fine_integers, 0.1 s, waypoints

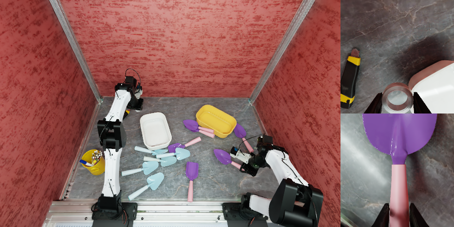R 189 -333 56, 11 16 -98, 78 -62 -1, 23. L 540 251 119, 31 -11 -94, -23 -97 4, 38. Camera -125 62 887, 63 -1 -78, 0 -100 2
18879,-33327,5586,-27335,-13194,-2602,2316,53964,25082,11859,30075,-3464,4968,3826

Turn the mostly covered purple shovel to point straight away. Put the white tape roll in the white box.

18225,-33522,5806,-29817,-8010,-2440,0,47480,21141,17400,30246,-1541,4568,0
